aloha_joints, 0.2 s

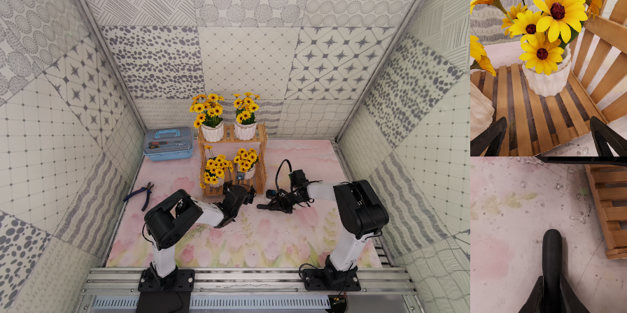R joints 15 106 50 -21 -42 -70, 290 -118 18, 1 69 -72, 100 -2 -1, 20. L joints -48 108 44 37 -29 -11, 368 22 84, 88 -25 -41, -28 -96 -2, 94. Camera -108 57 884, 63 -1 -78, 0 -100 0
[-0.834, 1.877, 0.768, 0.643, -0.512, -0.200, 1.00, 0.254, 1.842, 0.877, -0.360, -0.729, -1.226, 0.21]

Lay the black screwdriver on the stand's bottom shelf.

[-0.827, 1.886, 0.771, 0.636, -0.504, -0.213, 1.00, 0.252, 1.842, 0.874, -0.355, -0.715, -1.220, 0.00]
